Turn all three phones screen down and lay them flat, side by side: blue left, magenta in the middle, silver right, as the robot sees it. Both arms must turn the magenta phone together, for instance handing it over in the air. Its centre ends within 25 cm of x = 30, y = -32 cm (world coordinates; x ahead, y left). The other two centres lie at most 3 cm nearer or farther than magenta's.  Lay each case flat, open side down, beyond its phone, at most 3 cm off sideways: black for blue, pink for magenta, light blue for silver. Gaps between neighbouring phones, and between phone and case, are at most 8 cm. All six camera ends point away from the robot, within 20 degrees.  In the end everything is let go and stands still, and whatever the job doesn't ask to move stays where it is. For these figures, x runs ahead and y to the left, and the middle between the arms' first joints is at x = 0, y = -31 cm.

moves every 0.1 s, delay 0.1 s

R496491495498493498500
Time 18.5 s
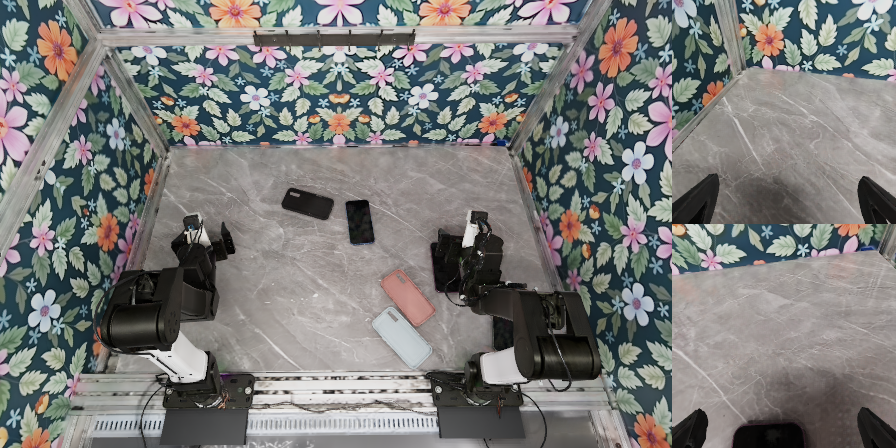C559 R578720375498545589600509497096 L410716374478525594597501523096

R491482491496486496500
R478475494496482495500
R465471501497480495500
R457479503495480495500
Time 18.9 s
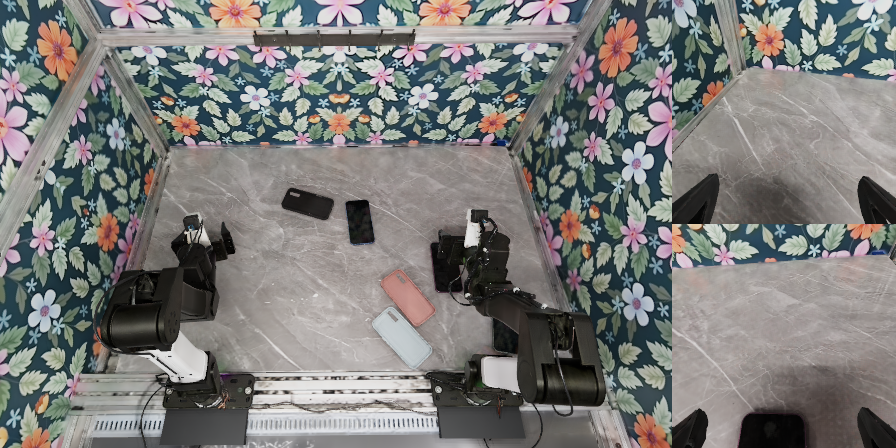C559 R574714374490547588599506508096 L410716374478525594597501523096

R453489504493481495500
R454491507494482495500
R455491510495483495500
R455494513495483495500
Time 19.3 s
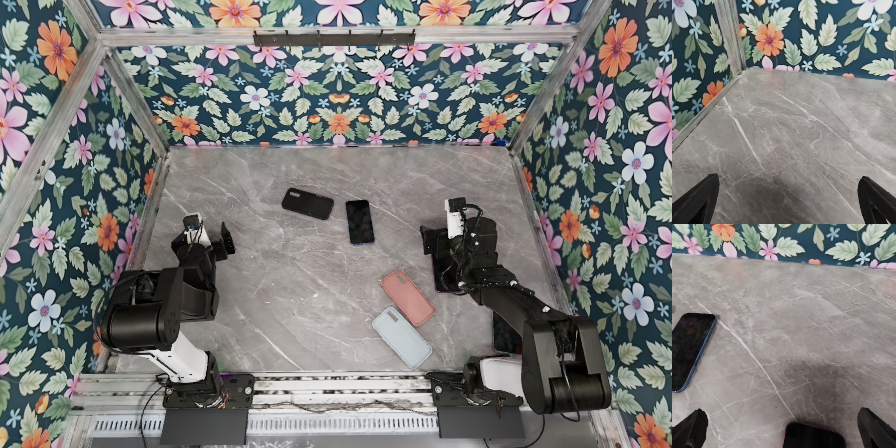C559 R560710376476552582596503527096 L410716374478525594597501523096

R455497514495483495500
R456498515495483495500
R455498515496483495500
R455498515496483495500
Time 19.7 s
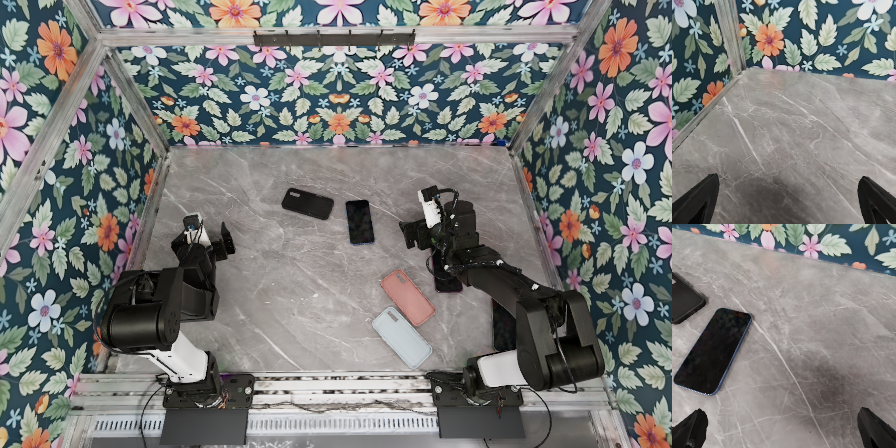C559 R546711381466558574591500542096 L410716374478525594597501523096

R455498515496483495500
R455499516496483496500
R455501516496482496500
R455503514496482496500
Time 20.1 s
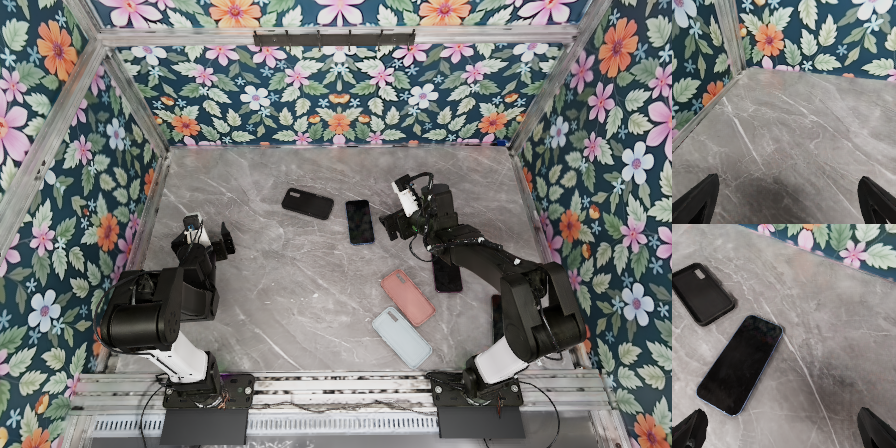C559 R532711387457562566583498556096 L410716374478525594597501523096

R454504513495482495500
R454505513495481495500
R454505513495481496500
R456507512495481496500
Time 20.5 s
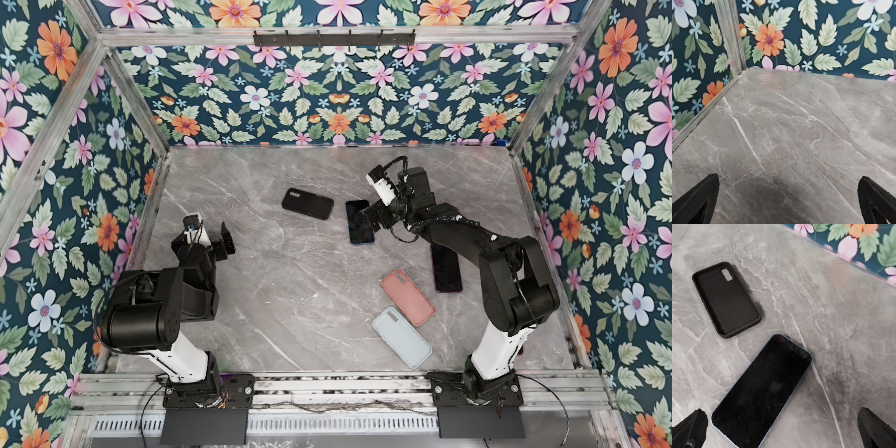C559 R519712393450566556572497569096 L410716374478525594597501523096

R456510510494481495500
R456511509494481495500
R456513509494481495500
R458515507493481495500
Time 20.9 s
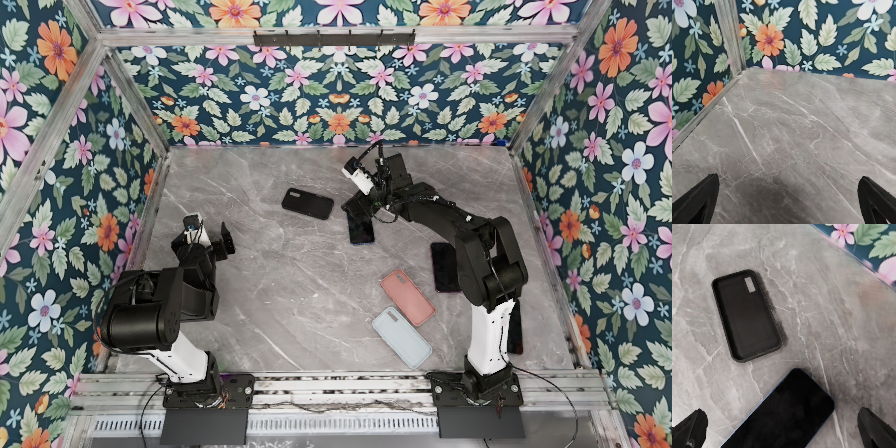C559 R505715400445570545560496580096 L410716374478525594597501523096

R462516505493482495500
R472514499493486496500
R479516495493487497500
R483517493494488497500
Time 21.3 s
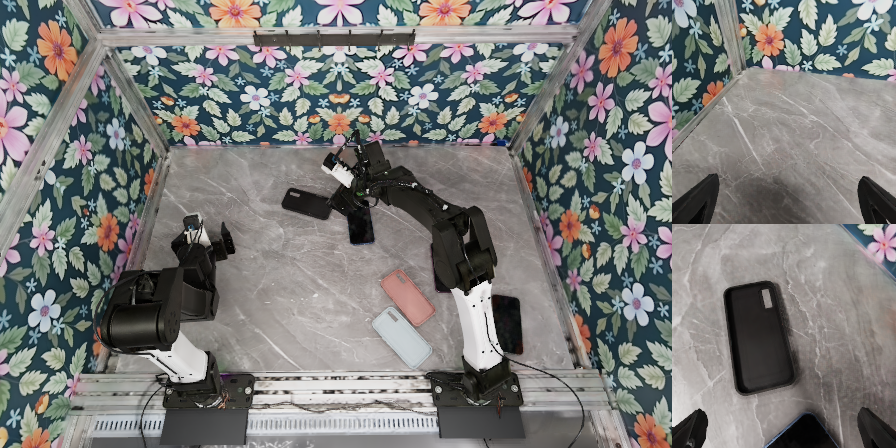C559 R496719404443574535549497587096 L410716374478525594597501523096

R483516496495489498500
R484516495495490498500
R485513494495491499500
R486510493495491499500
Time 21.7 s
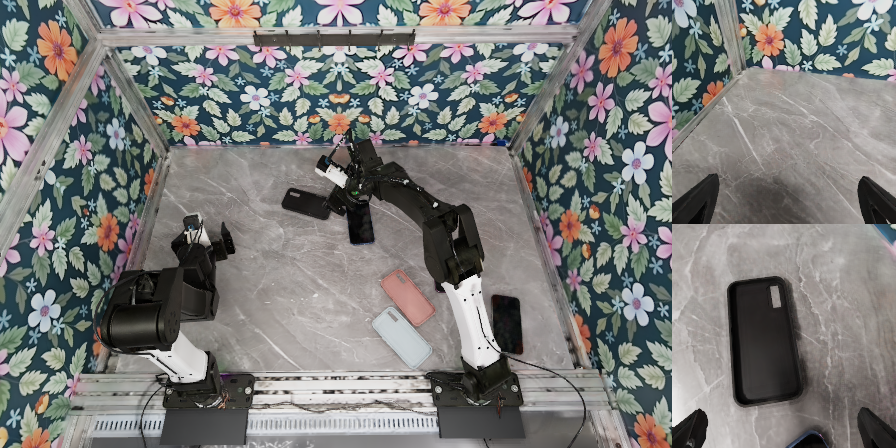C559 R493723406442576529543498590096 L410716374478525594597501523096

R488508493496492499500
R488508493496493499500
R488509492496493499500
R489509493496493500500
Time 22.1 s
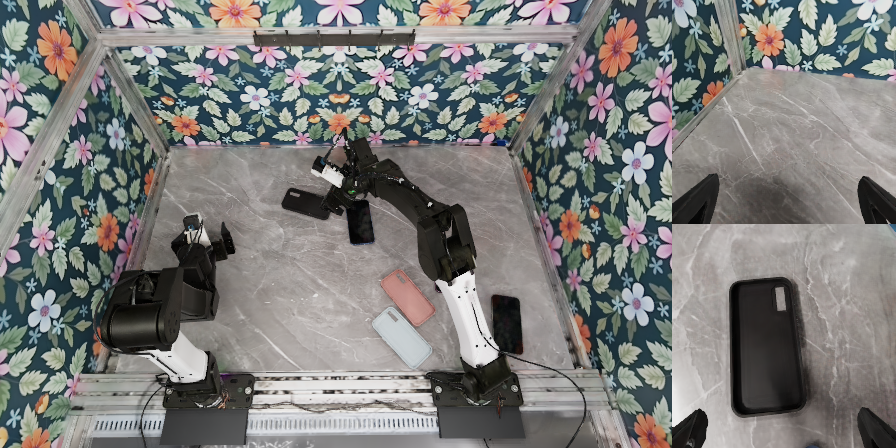C559 R491725407442577526539498592096 L410716374478525594597501523096

R491507492496494500500
R494505491496495500500
R494503491496496500500
R494502492497496501500
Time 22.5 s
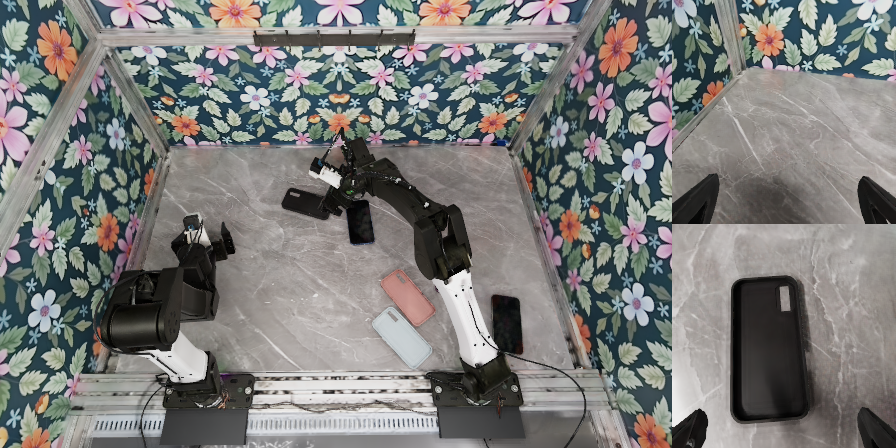C559 R490726406442578524537499593096 L410716374478525594597501523096

R494502492497497501500
R495503493497497501500
R496503494
R498502497
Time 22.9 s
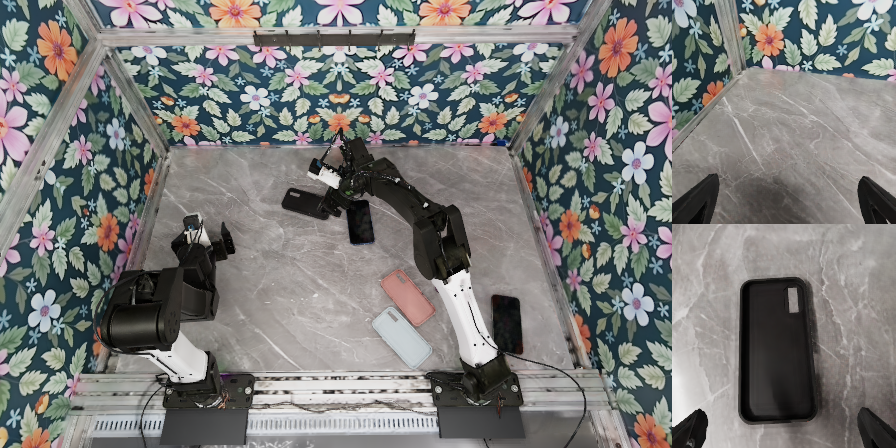C559 R488726405441578521535501594096 L410716374478525594597501523096

hold
hold
hold
hold
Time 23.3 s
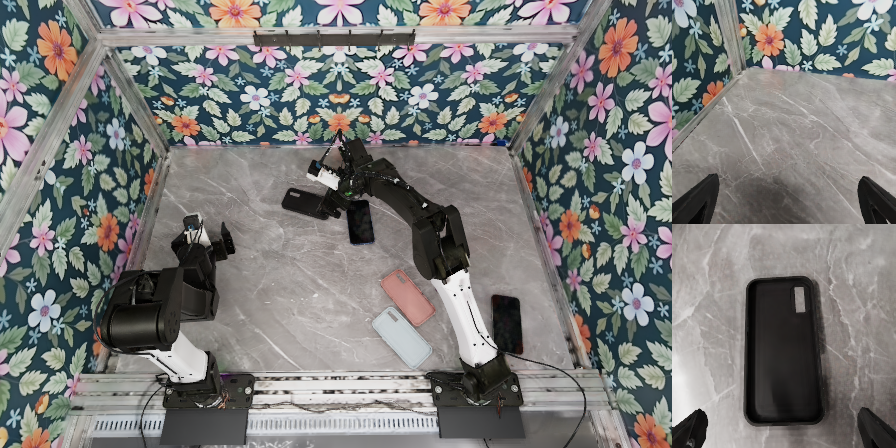C559 R488727404441578520534502594096 L410716374478525594597501523096

R499508501501499500500 L503498500499501499500
R496517502501498500500 L505495500499502497500
R495524502 L510493501497504494500
R495529501500498500500 L514488502497506491500
R496526501 L519488503496508489500
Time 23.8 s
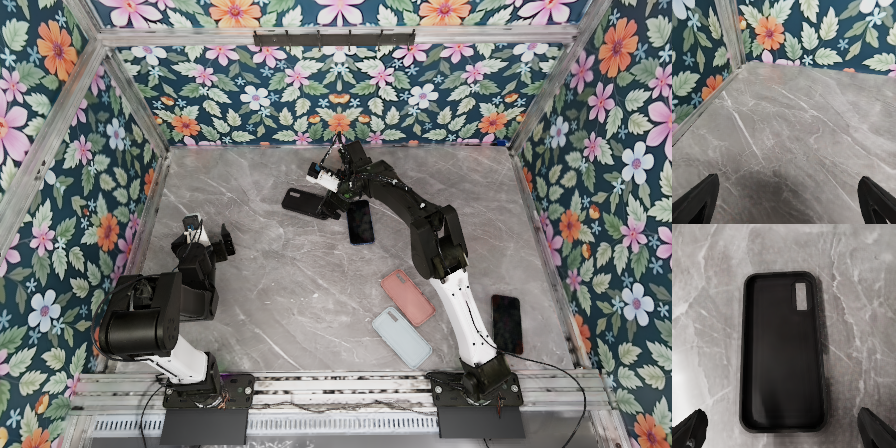C559 R488732405441578519533502594096 L410716373479529593597499522096

R497523500 L523490505495510488500
R498520500 L525494504494511487500
R499520500 L526496503493511487500
R499518500 L526496503494511487500
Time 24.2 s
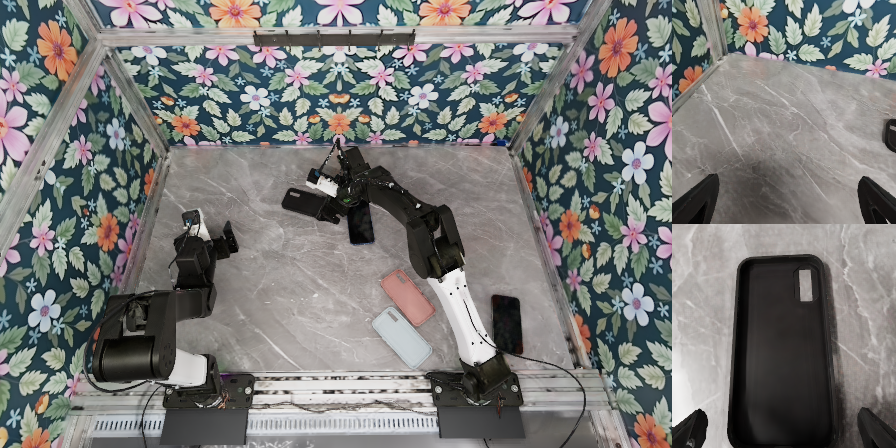C559 R487737405440578518532502595096 L416715373489536593598489516096

R499517499 L526493503494511486500
R499513499 L526492503495511486500
R500510499 L527490503495511486500
R500508499 L527489503495511486500
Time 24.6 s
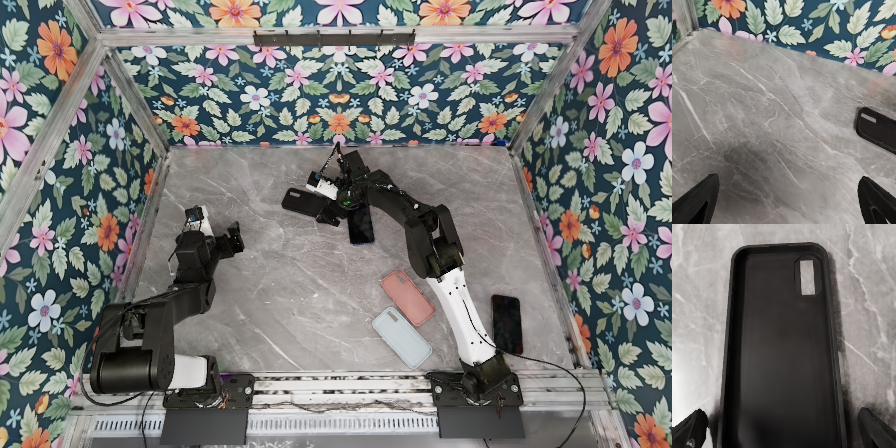C559 R487739405440578519532502595096 L422715373502543590597478509096

R500508498 L527488503496511486500
R500508498 L527488503496511486500
R500508498 L527488502496511486500
R500505498500499500463 L528486502496511487500
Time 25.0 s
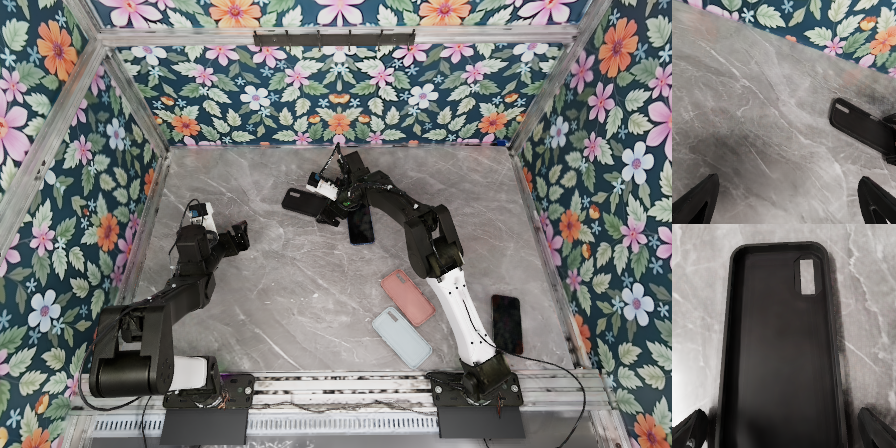C559 R487740405440577519532501595096 L428715374514548587594466503096

R501504498499500499463 L527486502496511487500
R501503497499500499481 L527486502496512486500
R501501497499500499485 L527486501496512486500
R501495497499500499485 L527487501496512486500
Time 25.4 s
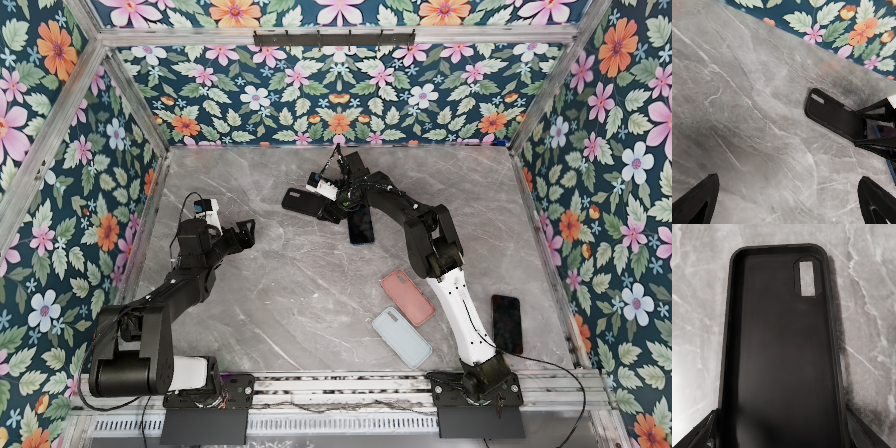C559 R487740405439577520531500595075 L434714374527549583589455498096

R502489496498500499485 L527489501495511486500
R502481494496503502490 L528491501494511486500
R502473492494506506490 L528492500494512486500
R503466488491510511490 L528492500494512486500
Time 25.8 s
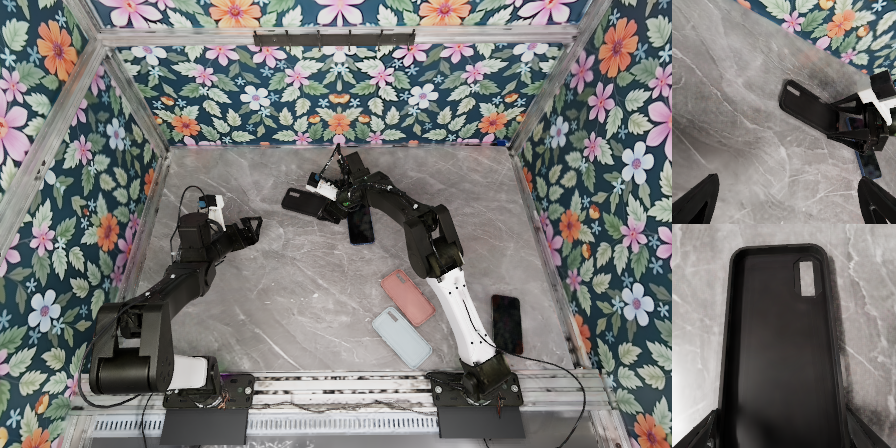C559 R486740405439577519532502595075 L440712374539550578583444494096

R504459486489513516490 L527491499494512486500
R504453488489516520490 L528490500494512486500
R502448491491517522490 L528489499495512485500
R500444494493518524490 L528489499494512485500
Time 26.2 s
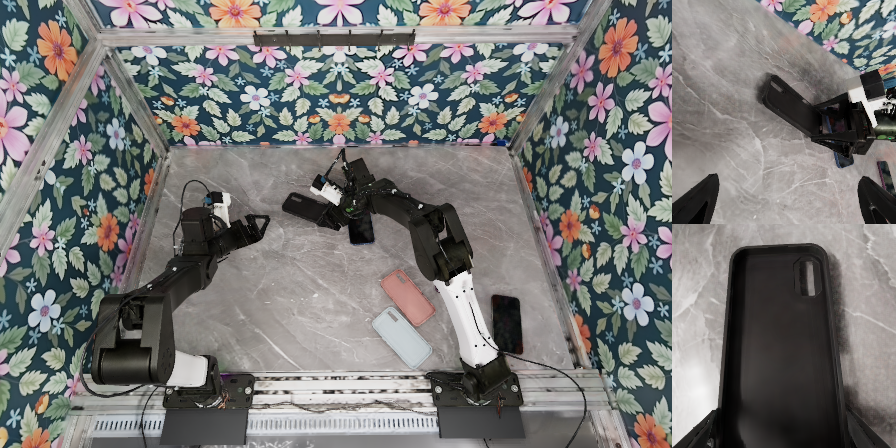C559 R488737395432572515541520589075 L446712375551549571575435491096

R500440498494519525490 L527490498494512485500
R500438500496520526490 L527488499495512486500
R500436501497520527490 L527488499495512486500
R501437499498520527490 L528488498495512485500
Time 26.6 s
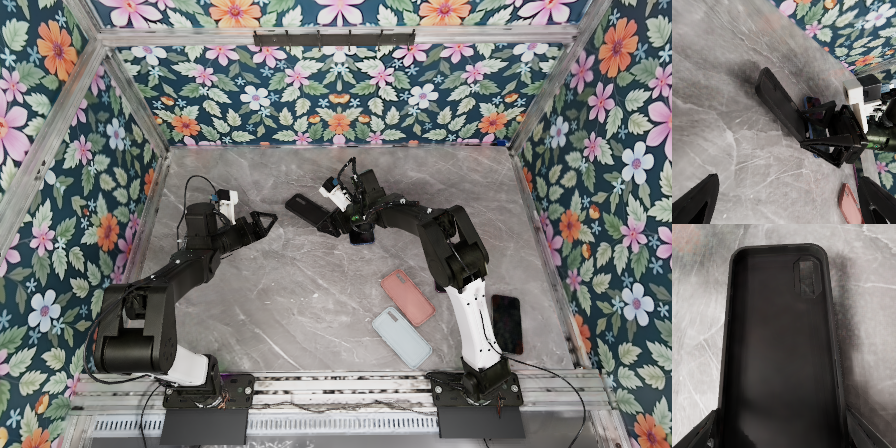C559 R489733388425563519552539576075 L453711374562546564566425490096

R500438499498519527490 L527487499495512485500
R500439498498519527490 L527486499495512485500
R499439498498519527490 L526483500496512485500
R499440497499519528490 L526482500497512485500
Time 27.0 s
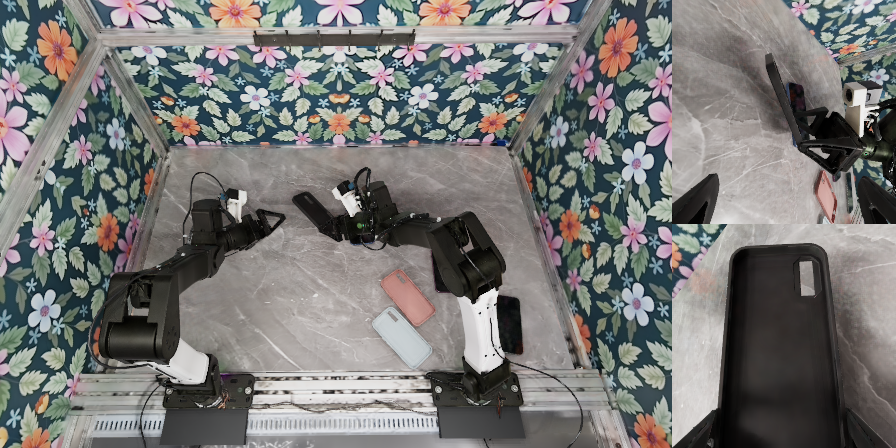C559 R491728383419551528556557560075 L459711374572542555555417492096

R498440495499520528490 L526483499497512485500
R498441495500520527490 L526483499497512485500
R499441495500521527490 L526482499497513485500
R500441497500521527490 L526481499497513485500
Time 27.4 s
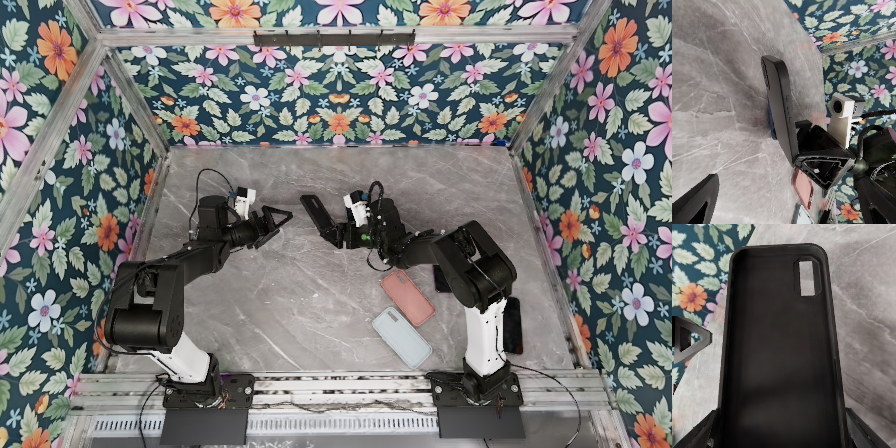C559 R492724375416540536553573543075 L465710374581536547544410493096

R502441497500522528490 L525481498497513485500
R502442497500522528490 L525482497497512485500
R504442496500523528490 L524482497497512485500
R504442495500523528490 L524481497497512485500
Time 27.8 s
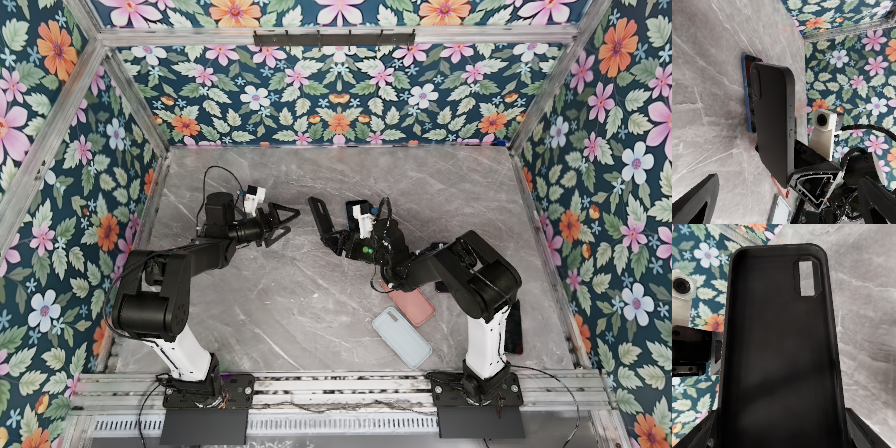C559 R492720368417531547547584526075 L472709374588528538532405496096

R505442495500524529490 L524480497497513485500
R505442496499524529490 L523479497497513485500
R507443496499524530490 L523480497497513485500
R508447503502520525490 L516482497499510489500
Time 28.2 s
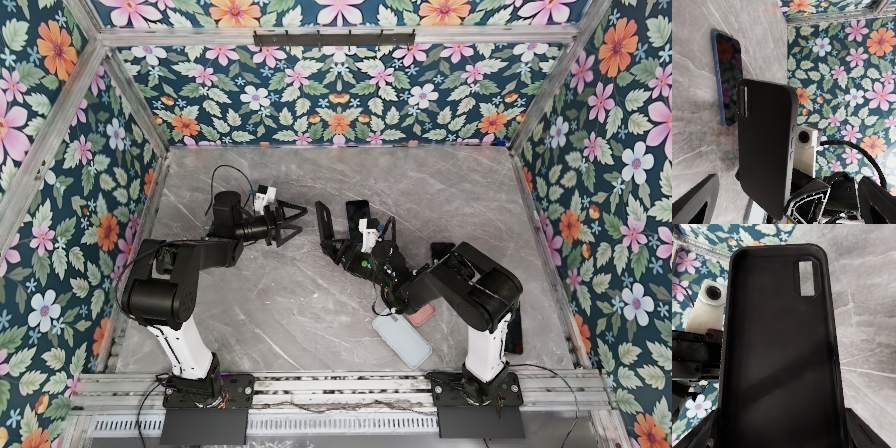C559 R492716360422523558535593511075 L478707374594518530519402500096

R508448505502519524490 L515482496500510490500
R508450505502519522490 L513482496500509491500
R506452501502518522490 L514484496500509491500
R506455503503515519490 L511487496500508493500
